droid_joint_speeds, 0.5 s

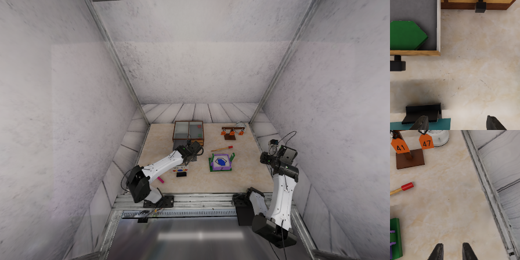R joints -30 47 58 -57 -10 -12, 216 -397 254, 68 -19 -71, -26 -97 1, 20. L joints -48 87 70 -55 -17 -46, 259 94 157, 43 -2 -90, 1 -100 3, 55. Camera -117 59 902, 65 -1 -76, -1 -100 0

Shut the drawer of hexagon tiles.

[0.00, 0.00, 0.00, 0.00, 0.00, 0.00, 0.77, 0.62, 0.04, -0.31, 0.40, 0.19, 0.53, 0.38]
